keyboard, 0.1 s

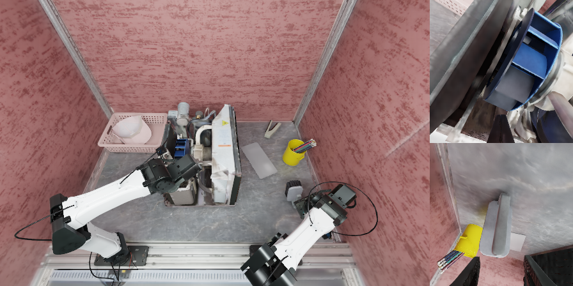R 346 739 283, 7 85 51, -91 27 -32, 52. L -147 661 379, -7 76 65, 87 -27 41, 0. Camera 885, 0 79 62, 100 0 0

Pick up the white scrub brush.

-
